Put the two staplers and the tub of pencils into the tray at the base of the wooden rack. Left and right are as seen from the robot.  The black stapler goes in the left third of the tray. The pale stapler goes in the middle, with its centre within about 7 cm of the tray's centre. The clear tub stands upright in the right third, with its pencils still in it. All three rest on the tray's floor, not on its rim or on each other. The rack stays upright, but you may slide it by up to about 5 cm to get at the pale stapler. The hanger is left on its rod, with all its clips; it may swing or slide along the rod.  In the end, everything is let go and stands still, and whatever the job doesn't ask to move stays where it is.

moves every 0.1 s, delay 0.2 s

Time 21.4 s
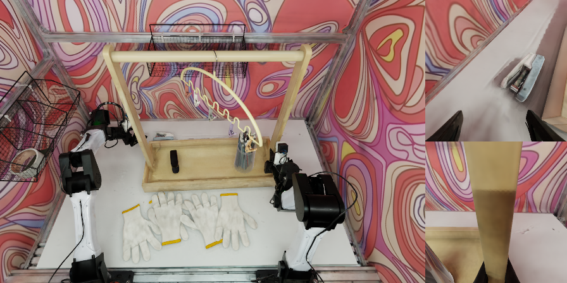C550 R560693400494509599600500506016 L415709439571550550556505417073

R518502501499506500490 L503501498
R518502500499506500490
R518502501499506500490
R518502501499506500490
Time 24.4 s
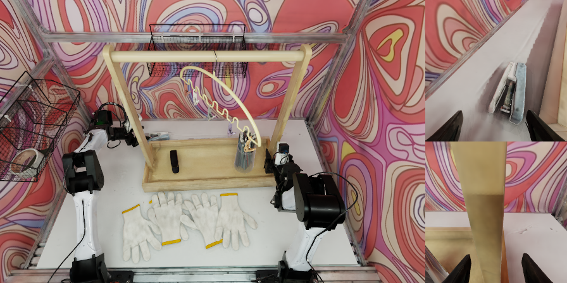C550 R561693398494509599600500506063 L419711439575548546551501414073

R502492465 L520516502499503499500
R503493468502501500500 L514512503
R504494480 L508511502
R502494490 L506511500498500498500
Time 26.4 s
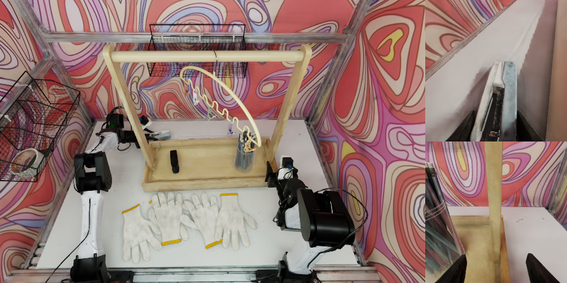C550 R561692383495508600600500505069 L428718439578548540547498412045

L490481496
L490479497
L489476500504499501490
L487474502505499501490
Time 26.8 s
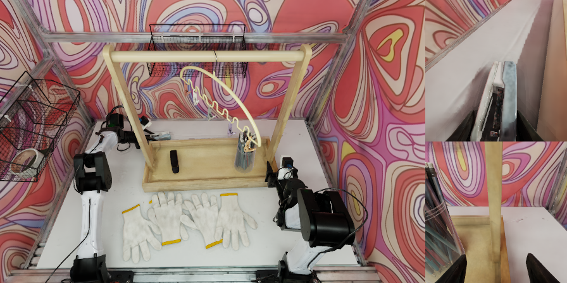C550 R561692383495508600600500505069 L428718437579549537546494411045

L486472503506498501490
L486472503506498501490
L486472504506498501490
L486472504506498501490
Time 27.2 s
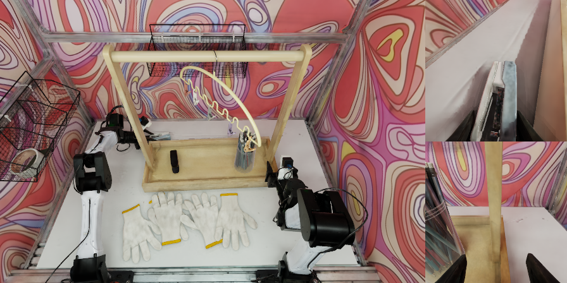C550 R561692383495508600600500505069 L428718436579550536545493411045

L486472504506498501490
L486472504506498501490
L487472504506498501490
L488472504506498501490
L493475504506499501490
L500482504505500501490
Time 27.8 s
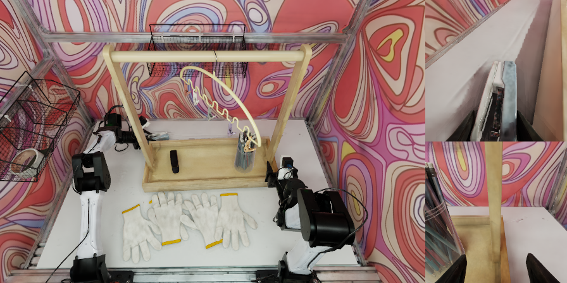C550 R561692383495508600600500505069 L425717436578550537547493412045

L504493502503501500490
L504502501
L503505501
L503505501
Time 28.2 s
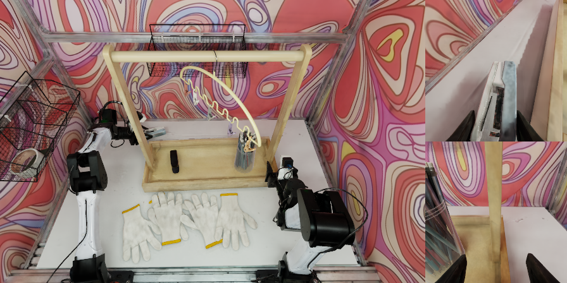C550 R561692383495509600600500505069 L423710437578548541548497412045

L502505501
L501505500
L501505500
L501506499
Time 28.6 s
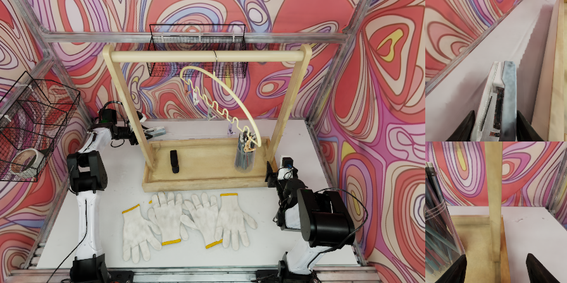C550 R561692383495509600600500505069 L423710438577548541548498412045

L501506499
L501506499
L501505499
L501505499
L501505499
L501505499
L501505499
L501505499
L501503499
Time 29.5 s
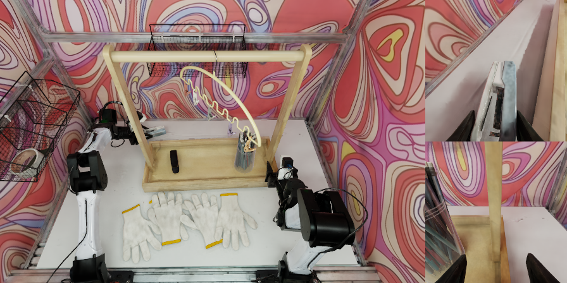C550 R561692383495509600600500505069 L423710438577548541548499412045

hold
hold
hold
L496495504504498501490
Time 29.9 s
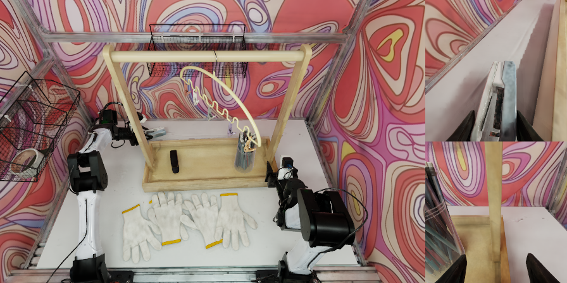C550 R561692383495509600600500505069 L423711438577548541548498412044

L491491509509496502490
L482485509511491503490
L474469510515487504490
L468451509518484505490
L460446508519480505490
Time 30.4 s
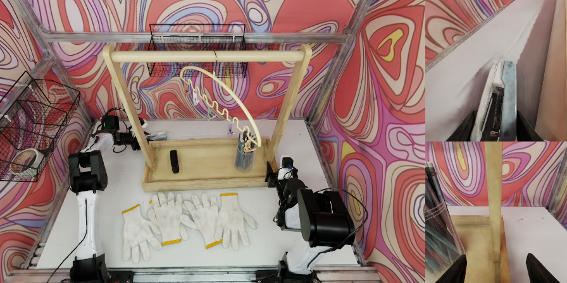C550 R561692383495509600600500505069 L423718436577548542549497413044

L454444504520479505490
L452446499520478504490
L456449491519479504490
L461451484518481503490
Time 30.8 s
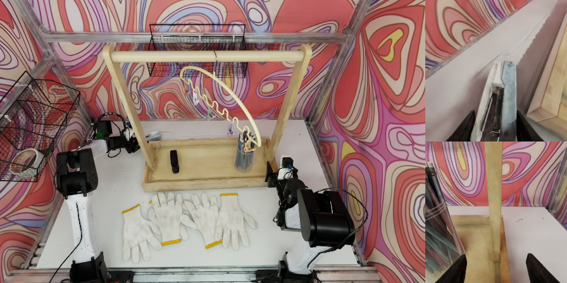C550 R561692383495509600600500505069 L416713431569546556561504421044

L467453485517484503490
L472456482515487503490
L475460478514489503490
L478465471512490503490
